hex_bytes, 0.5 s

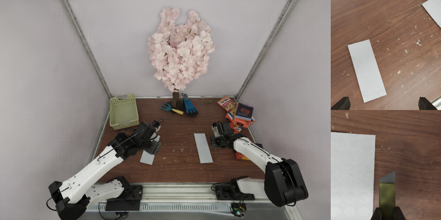R 307 820 401, -6 91 40, 99 2 10, 16. L -79 654 322, 29 83 47, 85 1 -53, 78. Camera 887, -2 77 64, 100 2 0

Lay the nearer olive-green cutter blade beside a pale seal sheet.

6AF7F08747F47FC818DDD80080080080080080027C
